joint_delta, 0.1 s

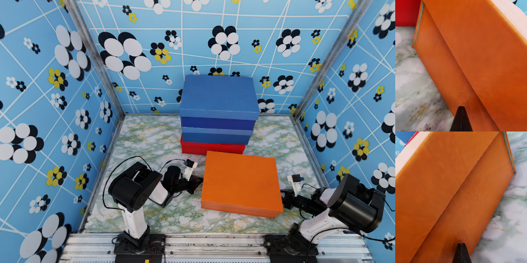R joints -43 94 22 -29 -66 -63, 211 -293 33, 57 72 -40, 45 -68 -57, 0. L joints -29 103 19 57 32 -19, 268 56 38, 40 -83 -40, -64 -56 53, 0. Camera -118 73 885, 63 0 -77, 1 -100 0

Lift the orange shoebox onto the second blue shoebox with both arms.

R520484486531488538500 L482516517500518499500
